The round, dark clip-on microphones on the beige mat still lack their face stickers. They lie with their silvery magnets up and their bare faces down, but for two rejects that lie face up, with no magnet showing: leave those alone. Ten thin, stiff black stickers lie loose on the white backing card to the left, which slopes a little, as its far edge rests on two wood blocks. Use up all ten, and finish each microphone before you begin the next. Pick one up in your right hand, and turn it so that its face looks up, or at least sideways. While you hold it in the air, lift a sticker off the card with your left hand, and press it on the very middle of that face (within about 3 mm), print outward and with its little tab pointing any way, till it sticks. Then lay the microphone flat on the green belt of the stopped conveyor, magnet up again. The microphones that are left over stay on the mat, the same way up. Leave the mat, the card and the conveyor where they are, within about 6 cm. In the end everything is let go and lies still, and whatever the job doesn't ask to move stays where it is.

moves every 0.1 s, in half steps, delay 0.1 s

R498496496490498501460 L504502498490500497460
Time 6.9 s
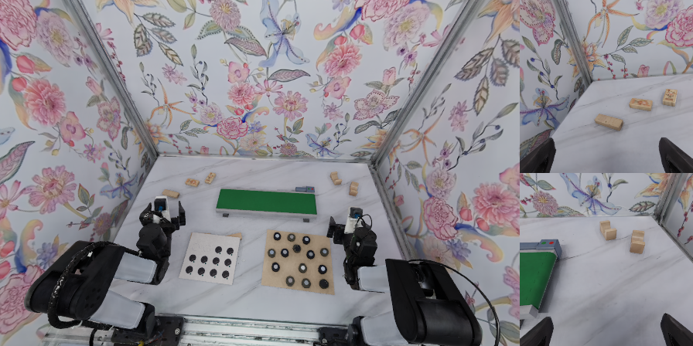C549 R577684353513536592599496488094 L410669362478509597596520520094

R496494494482496501460 L510504493482500493460
R489486483470494502473 L521504489469498490462
R483480479462492500493 L533506486461498484482
R471492458452490501500 L547524477449496483490
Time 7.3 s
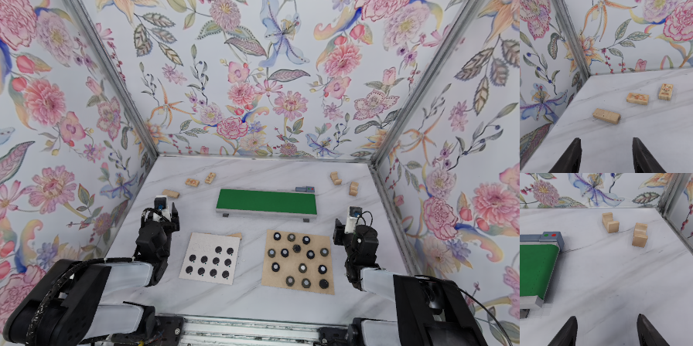C549 R576682351511544589599496490051 L413668361479517596597519518042

R464514436442490502500 L552544465439494484500
R453532415438490502500 L559560452435494486500
R450538403438490502500 L559562442437490488500
R463530416450496501500 L541550445449488493500
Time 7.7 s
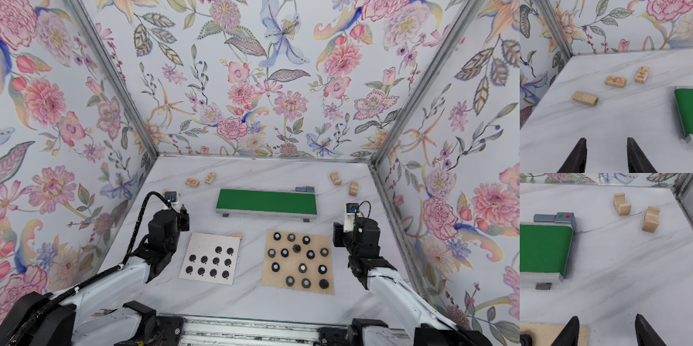C549 R570680344505562578600495497049 L424670358484540590598513511037

R467524418454498501500 L539540446457488493500
R465520418458500499500 L541534447461486492500
R461512416462500498500 L551530449463488492500
R465512420464500498500 L555528449463488492500
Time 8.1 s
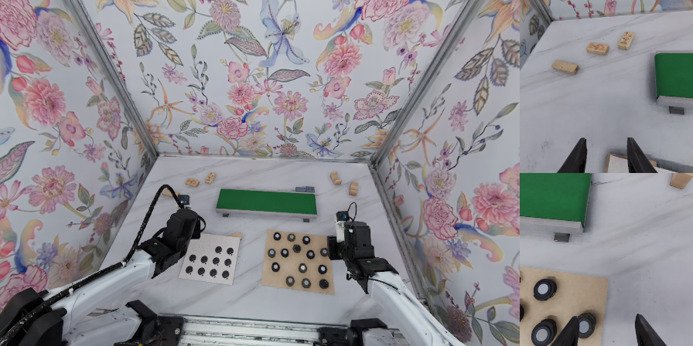C549 R562685332501578563600496504049 L435676350487560579599511508037

R473512425464502498500 L553528447463486492500
R478514431464504498500 L551526447464486494500
R480514439464504498500 L553528447464486494500
R483516445464502498500 L555530445461488492500
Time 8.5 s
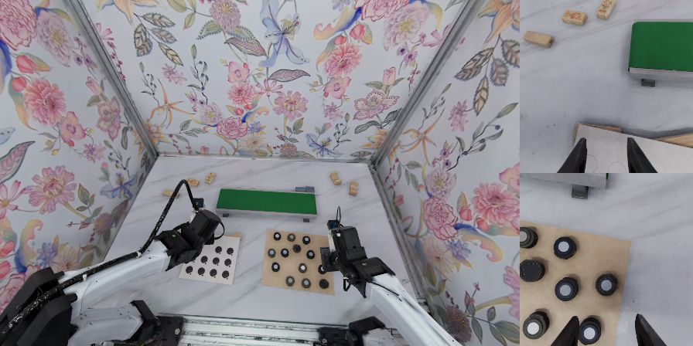C549 R556687322499588548600497508049 L447680344489573567599508508037

R487518451464502498500 L555532445461488492500
R487518459462500498500 L557534444459490490500
R488518467462498500500 L553534447457490491500
R488512475466496502500 L543530451461492492500
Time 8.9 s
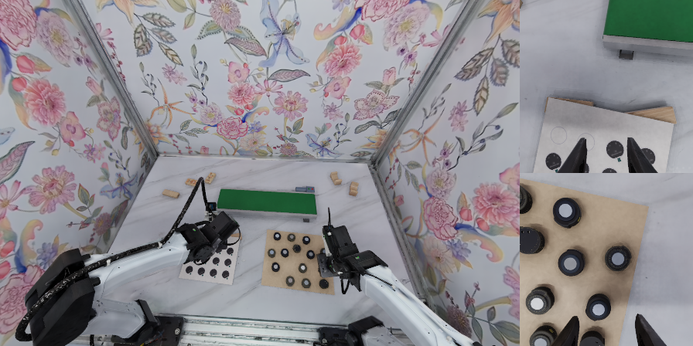C549 R554692316499596529600498510049 L459685337492585551599504510037

R491508479472496502500 L535526456461494492500
R495502484476496501500 L528524460464494494500
R497498488480496501500 L524522464466496494500
R499496490482496501500 L518518469470496496500
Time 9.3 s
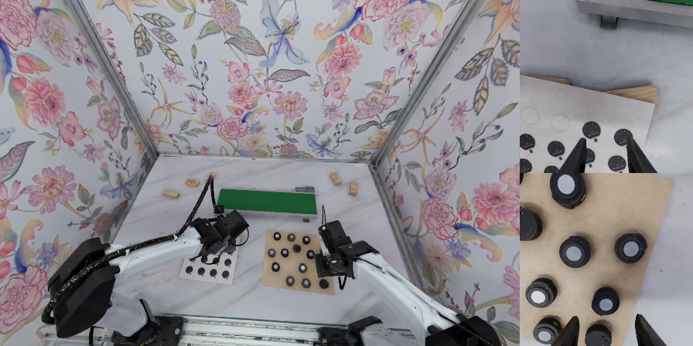C549 R552694314498598519599500511049 L465688333495592539599501511037

R501494490488498499500 L512518471470498498500
R501494488490498499500 L509516475472498498500
R501494490492498498500 L507516478472498498500
R501494490494498498500 L501514480472496498500
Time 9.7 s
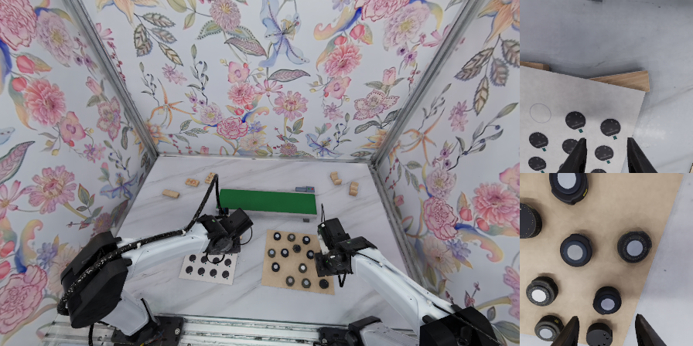C549 R552694314497599515599501512049 L468691330499596528599498511037

R502494494 L499510482474496500500
R502498494 L497510484472498498500
R502498496 L495510484470500498500
L493508484476500499500
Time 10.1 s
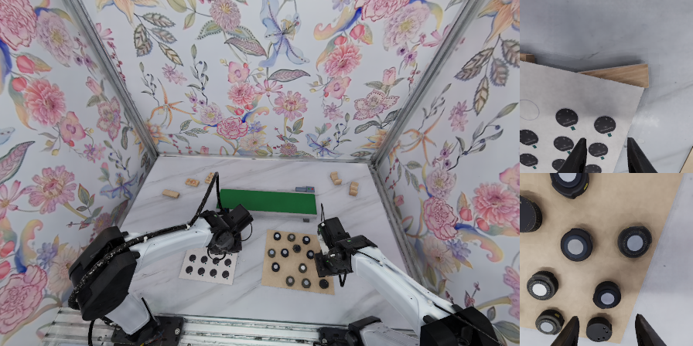C549 R552693313498599513599501513049 L470693330502598518599496513037

L493504484482502501500
L493500482486502503500
L491498485490502505500
L489498489490500507500
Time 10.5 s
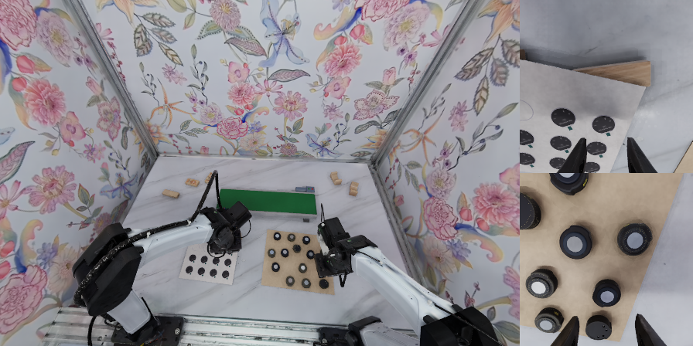C549 R552693312498599512599501513049 L470694329504599513599494514037

L489498491492500506500
L492500493492500504500
L492502493494500504500
L494502494
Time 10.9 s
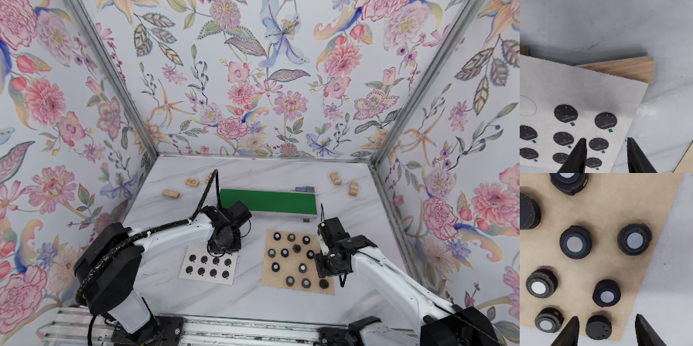C549 R552693312498599512599501513049 L469694328503599510599496514037

hold
hold
hold
hold
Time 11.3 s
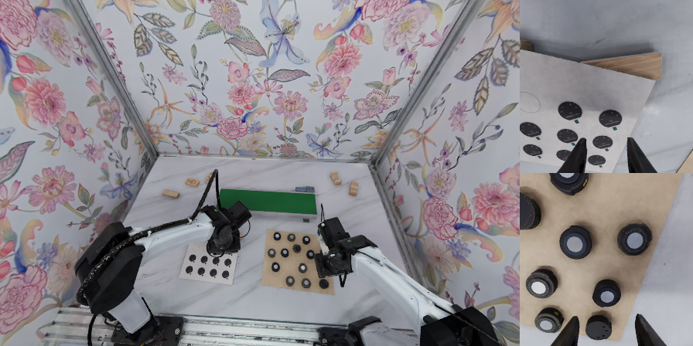C549 R552693313498599512599501513049 L469694328501600508599498514037

R500502506 L502506504
R499502510 L504510504
R499514512 L504518508
R499524514 L509522511
R501532510 L509520511
R502534504 L507516510
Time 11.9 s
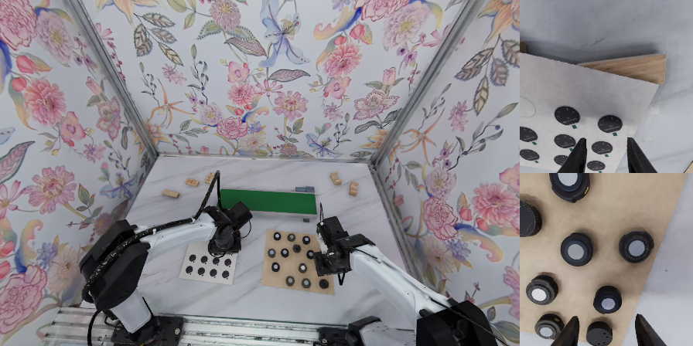C549 R552695315498599513599501513049 L469697328500600507599499514037

R504534496 L504510508
R503536490 L502508506
R503532490 L500508504
R503530490 L500510502
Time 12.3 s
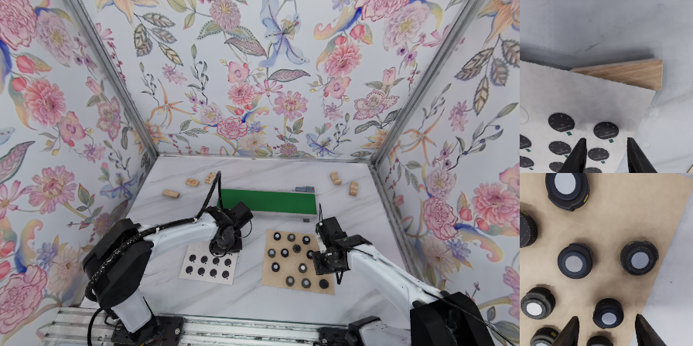C549 R552698316497599514599501513049 L470697329501600508599498514037

R505526488 L500510502
R505524486 L500510500
R505522484 L498510500
R505520484 L498512500
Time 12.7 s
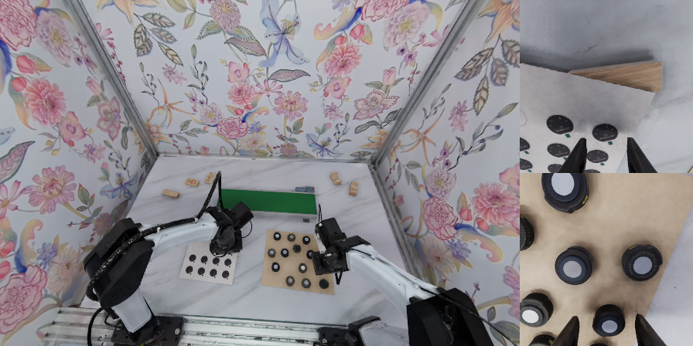C549 R552699316497599515599501513049 L470698329501600508599498514037

R505520484494502498500 L498512500
R505520484494502498500 L498514498
R507520484494502498500 L496514498
R505516486 L496514498
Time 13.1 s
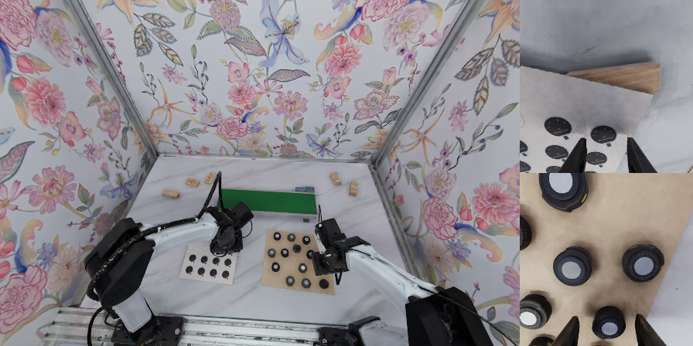C549 R552700316497599514599501513049 L470698330502600509599497514037

R504508492 L496514496
L494514496
L494514496
L494516496
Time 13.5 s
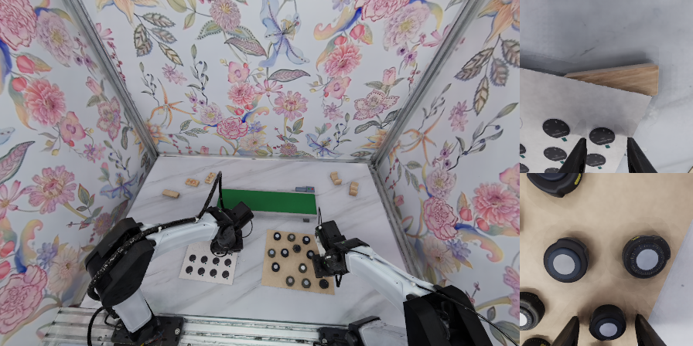C549 R552701315498599513599501513049 L470698330502600509599497514037

L494514496
L496512496
L498508498
L498508498
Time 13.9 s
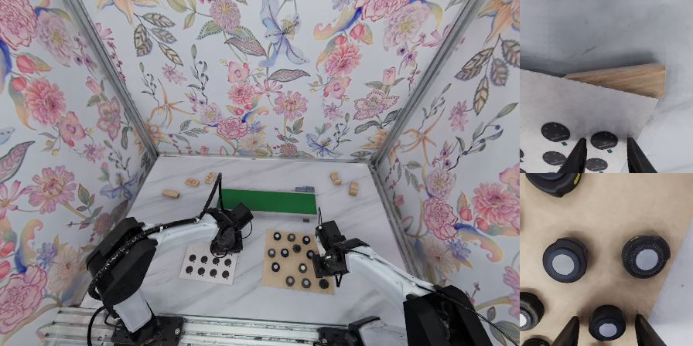C549 R552701314498599513599501513049 L470700330502600509599497514037

L498506498
L496506498
L496506498
L496506496
L498504496
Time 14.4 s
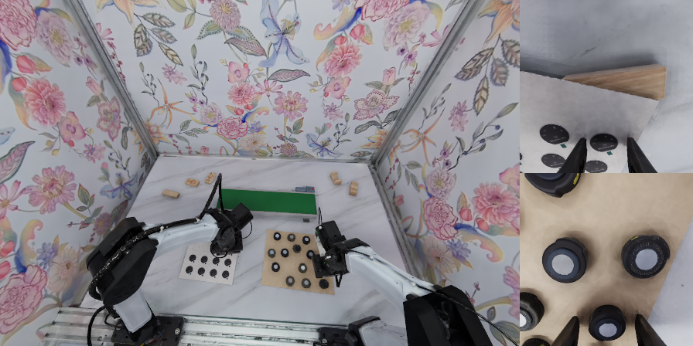C549 R552701314498599513599501512049 L470700330502600509599497514037

hold
hold
hold
R500500500500500500474 L500502500
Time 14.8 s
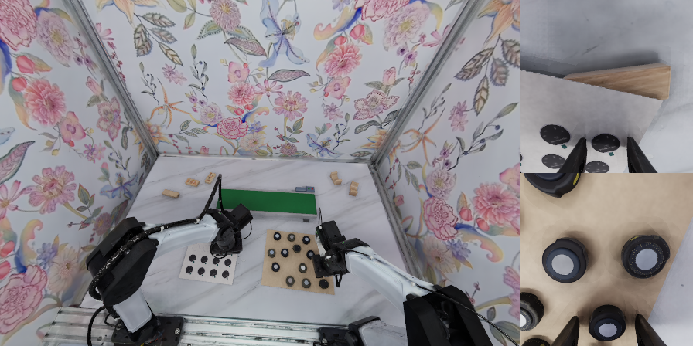C549 R552701314498599513599501512049 L470700329502600509599497514037

R500500500500500500474 L500504500
R500490500500500500486 L500504500
R500480500500500500493
R498464500499500510493
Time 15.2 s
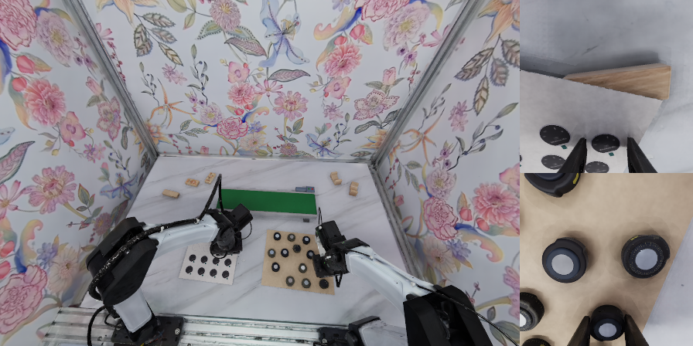C549 R552701314498599512599501512029 L470701329502600509599497514037

R492448502499500520494
R479428511502500538504
R463418514503498548500
R446412509503496554500
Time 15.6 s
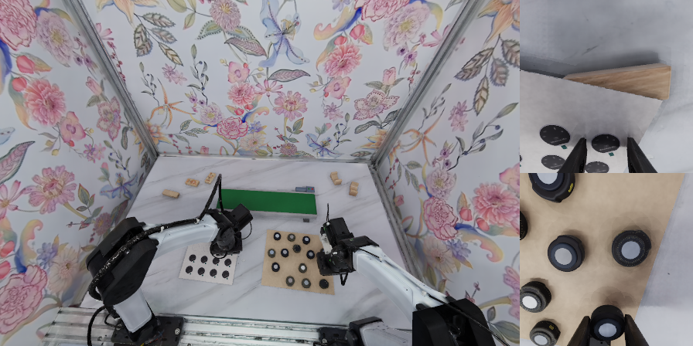C549 R553694315487598513599512507029 L470701329502600509599497514037

R432408508504494558500
R440426504503492546500
R434426506503492546500 L500504500502500500483
R428422506505494548500 L500504500502500500483
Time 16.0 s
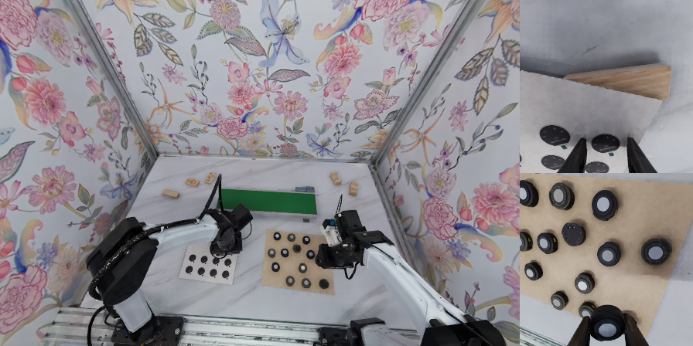C549 R546685316466593513594533506029 L469701330501600509599498514029

R438430508505496542500 L502502500500500498491
R433422512507498546490 L506502500
R425418515507498552504 L506502500
R435426514507498544500 L506502500
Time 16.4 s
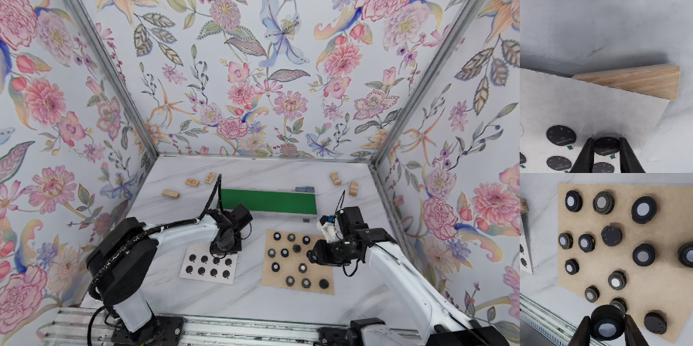C549 R540679317452587513588548505029 L469701330500600509599499514024

R427420518511498547500 L506502500500500496506
R419412523513496551500 L506502500
R427420522515494545500 L506502500
R421414525515496549500 L506502500
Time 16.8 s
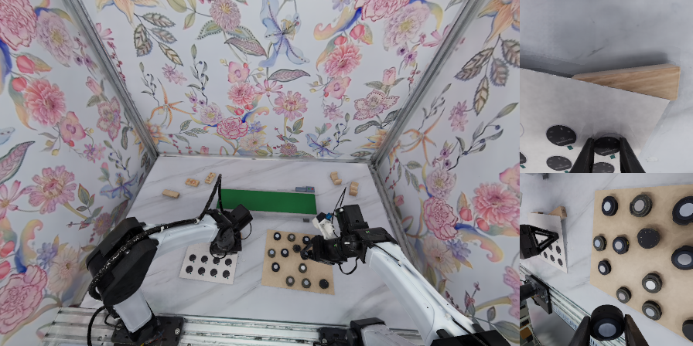C549 R532674317437577514578563502029 L469701330500600509599499514023

R416408527515496553500 L506502500
R425416523515494547500 L506502500
R421414521513494551500 L506496500
R417414519511496553500 L506490500
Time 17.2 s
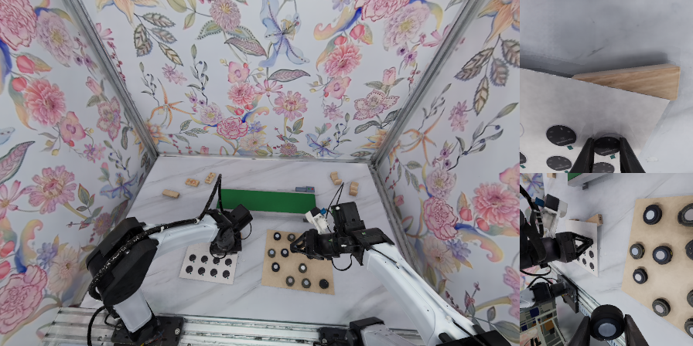C549 R523666321423562517563578503029 L469701330500600509599499514023

R429426512511494547500 L506488500
R425422513511494549500 L506478498
R421414517511494553500 L506468496
R429422512513494547500 L506466496
